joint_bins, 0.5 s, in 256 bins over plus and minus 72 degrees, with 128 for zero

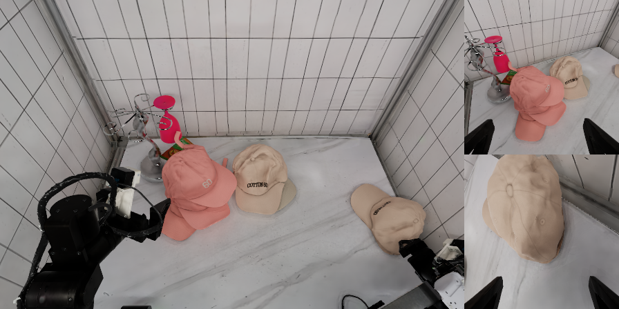R joints -66 62 29 -29 -35 -2, 183 -475 86, 67 -10 -73, -63 -60 -49, 91. L joints 0 41 71 -53 20 8, 215 246 384, 86 -35 -38, -38 -93 0, 91. Camera -96 61 903, 64 0 -77, -1 -100 0

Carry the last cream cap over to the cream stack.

129 128 127 130 129 129 253 128 128 128 128 128 128 251
